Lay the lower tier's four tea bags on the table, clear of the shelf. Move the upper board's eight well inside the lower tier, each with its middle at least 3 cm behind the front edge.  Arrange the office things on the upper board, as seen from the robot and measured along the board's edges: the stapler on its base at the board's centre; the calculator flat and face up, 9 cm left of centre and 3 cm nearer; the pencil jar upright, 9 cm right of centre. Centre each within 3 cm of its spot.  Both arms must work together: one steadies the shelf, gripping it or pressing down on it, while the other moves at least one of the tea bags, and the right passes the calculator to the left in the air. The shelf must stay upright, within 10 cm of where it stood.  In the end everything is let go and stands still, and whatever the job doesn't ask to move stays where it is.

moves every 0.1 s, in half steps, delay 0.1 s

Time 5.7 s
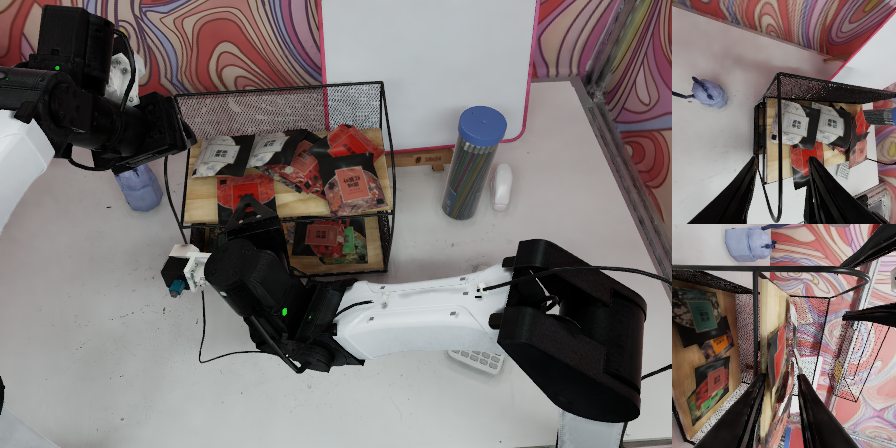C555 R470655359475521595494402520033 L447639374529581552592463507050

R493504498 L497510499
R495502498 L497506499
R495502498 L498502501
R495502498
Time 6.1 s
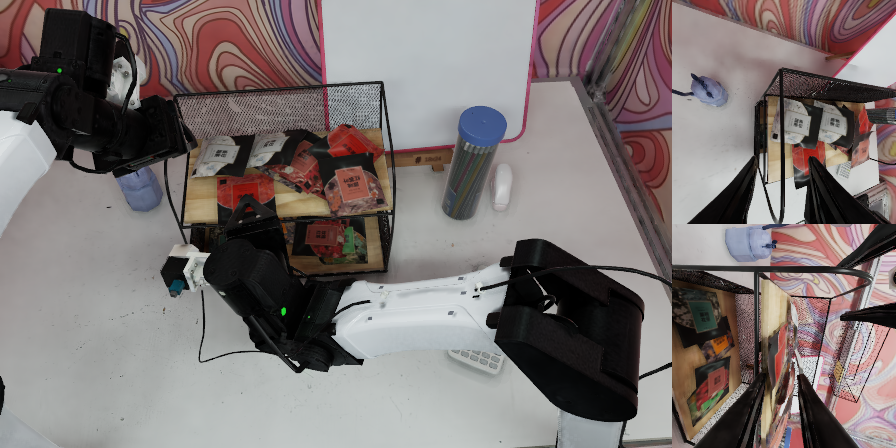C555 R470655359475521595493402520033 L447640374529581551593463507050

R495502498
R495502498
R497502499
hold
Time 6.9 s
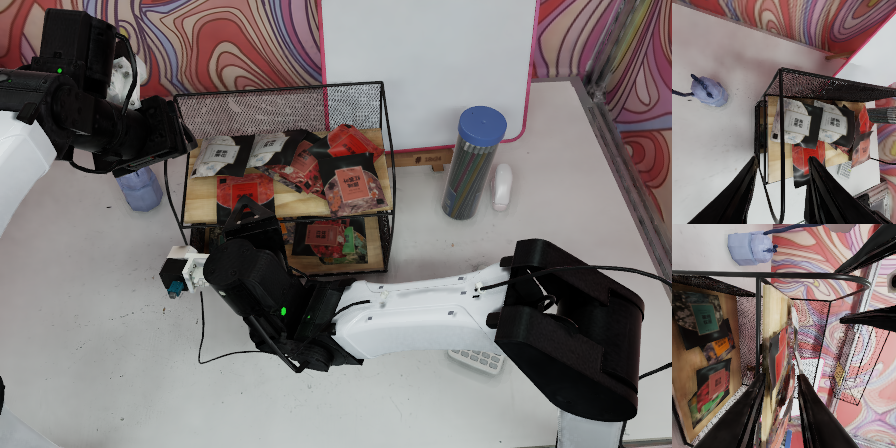C555 R469655359473521594493402520033 L447640374529581550593463507050

R500502500499500498467 L501500502502500499460
R500500500500500500487 L502498499502500499469
R502506499 L500494500502500499490
R502506499 L500494500
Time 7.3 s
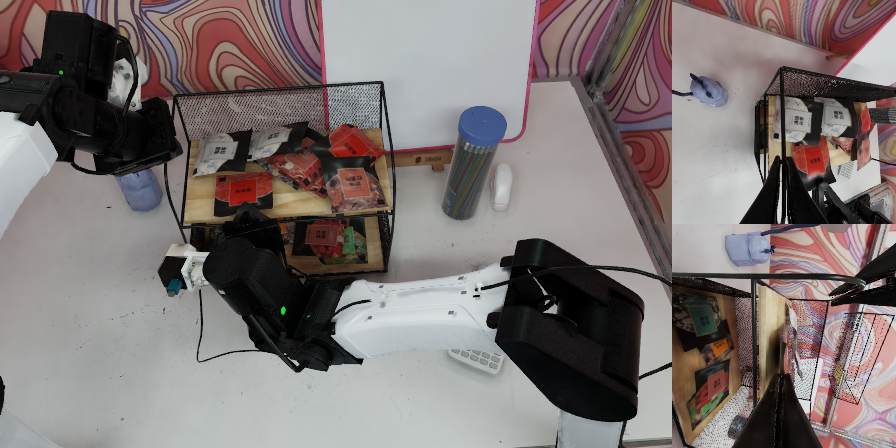C555 R469654359473521594495402520003 L447641374529582550593463507004

R502506499 L500494500
R502506499 L502494499
R506508498499502496497 L500494500
R511508496499504496497 L500494500
R514508480499504496497 L500494500
R517508464498506494497 L500494500
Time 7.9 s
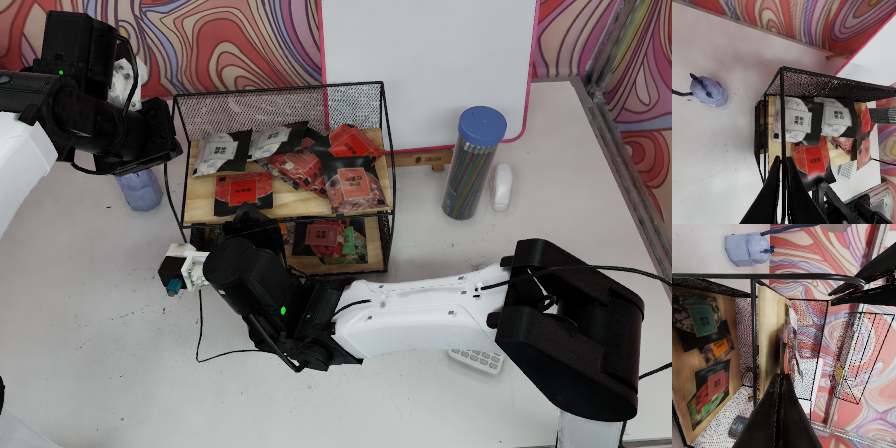C555 R469654359473521594496402520003 L447641374529582550593463507004

R520502450500506494497 L500494500
R520498439500506494497 L500496500
R520474437499502492497 L501494504
R519452442500502494497 L502492506504500499497
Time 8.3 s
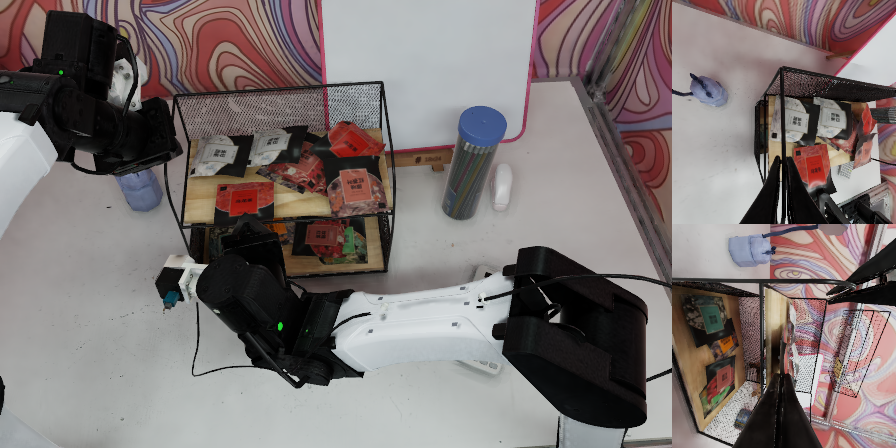C555 R469654352475521595495402521003 L447641374529582550593463507004

R533446445500504494497 L502500506
R544440446502506499497 L502508506
R567446437502510506497 L501510504
R585458429503510508497 L500510500500500500497
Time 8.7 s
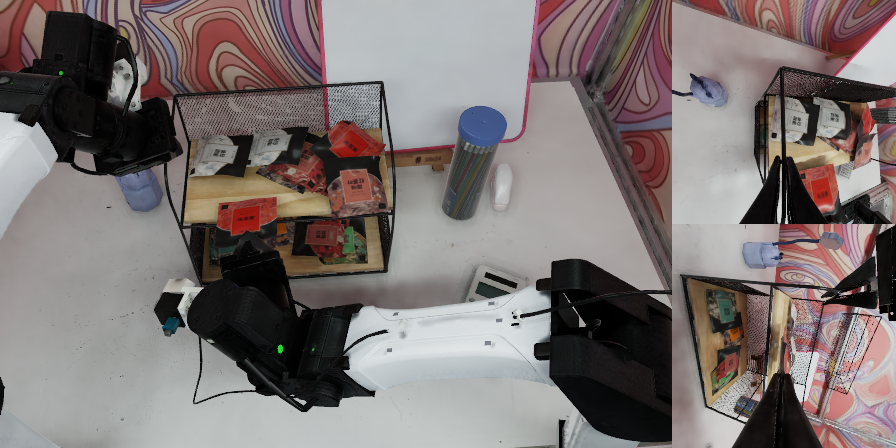C555 R473649343475524594490403522003 L447641374529581551592463507004

R592488432500510513497 L500510500
R589508442500510517497 L500510500
R578552467497508516497 L500510500
R565586487496504512497 L500510500
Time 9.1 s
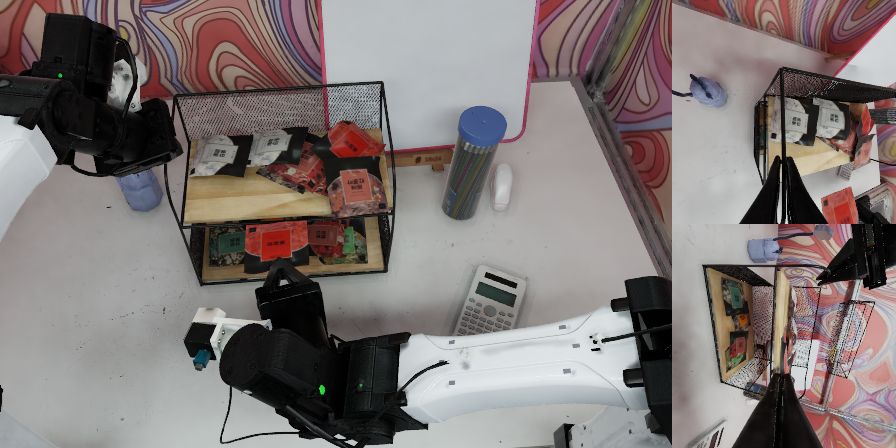C555 R485652333475525594494403524003 L447641374529581551592463507004

R564610500496504508497 L500510500
R561614503496502508497 L500510500
R545594513498500511497 L500510500
R532580524500498511497 L500510500
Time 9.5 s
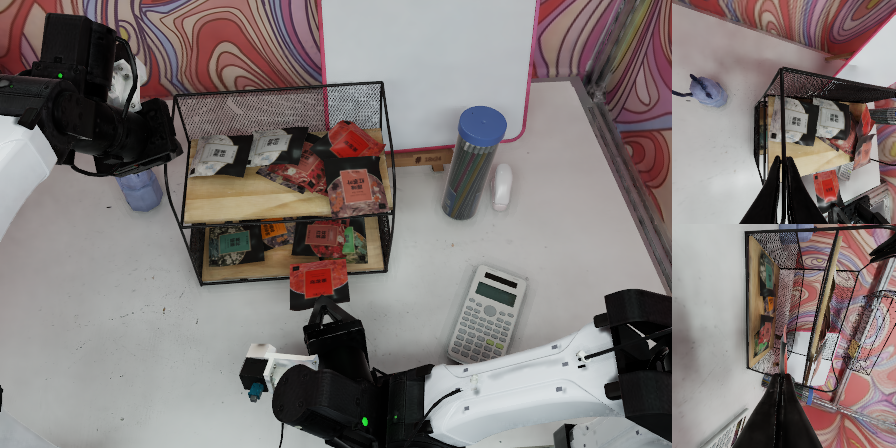C555 R497674333478529593488405527003 L447641374529581552592462507004

R505540554504496516497 L500510500
R481506577507494519497 L500510500
R467482597509494520497 L500510500
R463474603511492517497 L500510500
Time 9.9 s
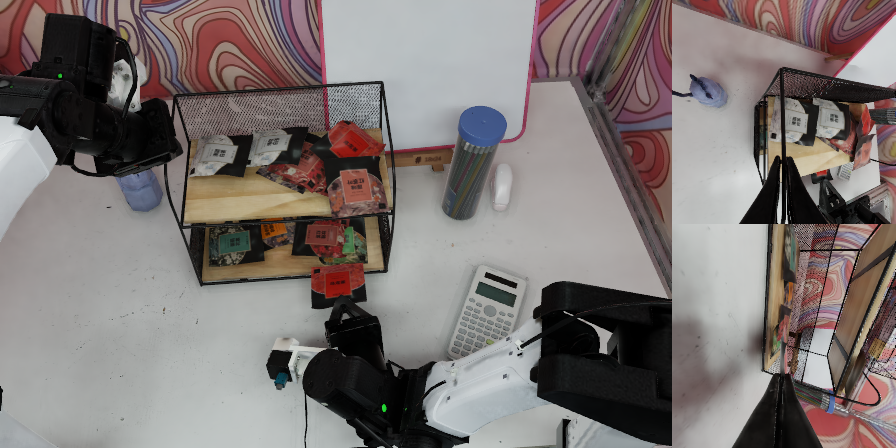C555 R501683344480530593490405529003 L447641374529581552592462507004

R459472604510492516497 L498510501
R457470605511490513497 L498510501
R461474602510492511497 L500510500
R466480600510492509497 L500510500
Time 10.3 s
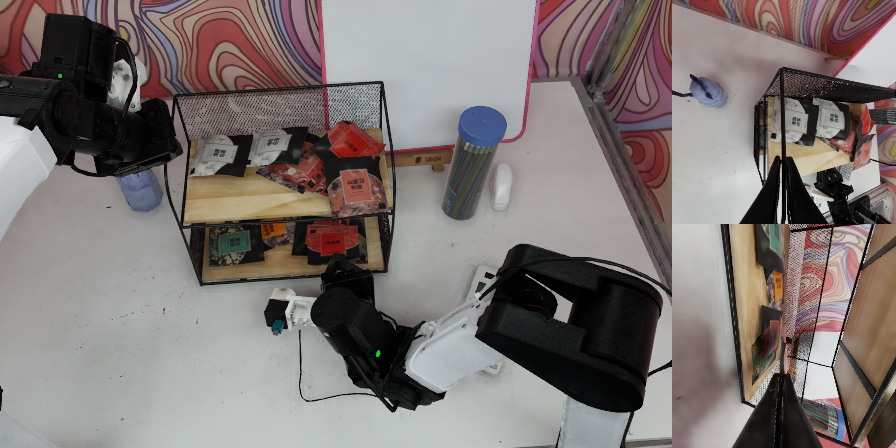C555 R498684362479528594494404527003 L447641374529581552592462507004

R476484575507496508497 L500510500
R487486552505500507497 L498510501
R489484523505498507497 L500510500
R491484510506498504497 L500510500
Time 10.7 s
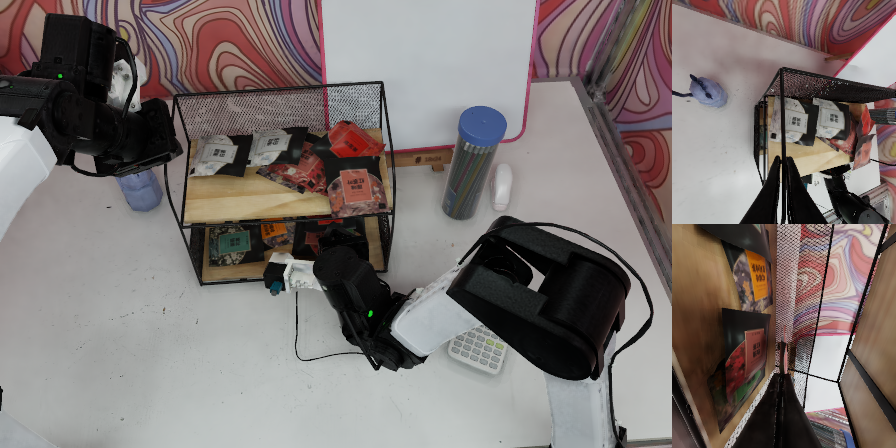C555 R497684373480527594496404527003 L447641374529581552592462507004

R490486502506498504497 L500510500
R490486502506498504497 L500510500
R492484501506498504497 L500510500
R492482501506498504497 L500510500
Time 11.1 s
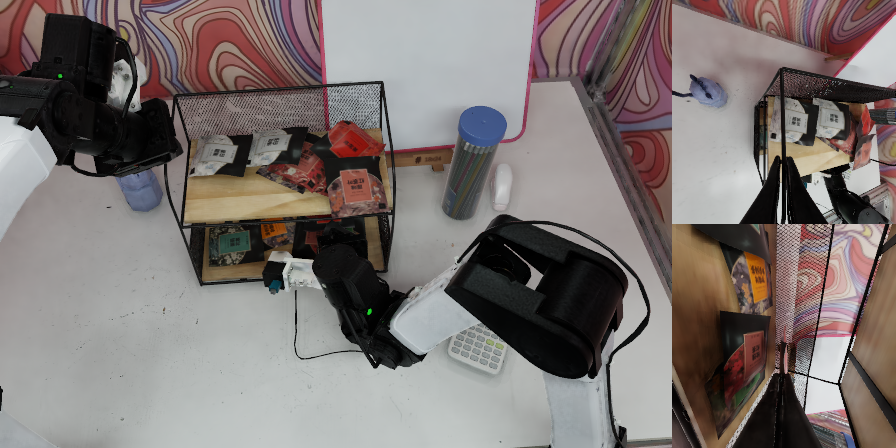C555 R496684373480527594496404527003 L447641374529581552592462507004

R492484501506498504497 L498510501
R494488502 L500510500
R497492503 L500510500
R498496501 L500510500
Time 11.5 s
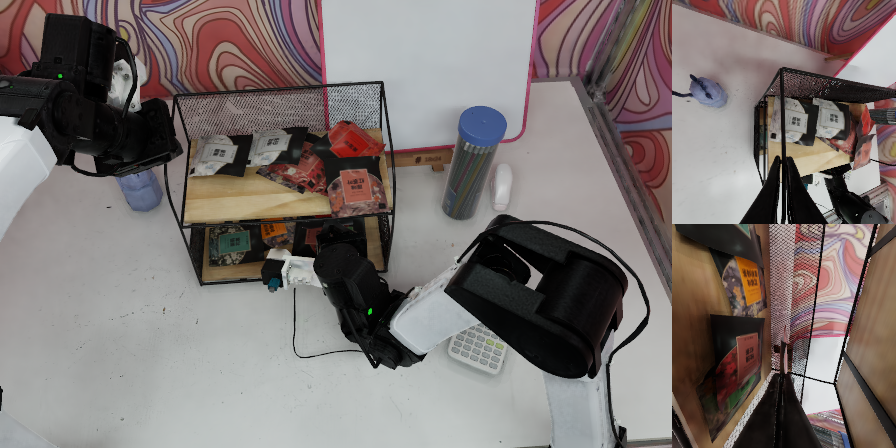C555 R496682373479525595498403525003 L447641374529581552592462507004

L498510501
L498510501
L500510500
R501516502485498499497 L500510500
R499532504472498500497 L500510500
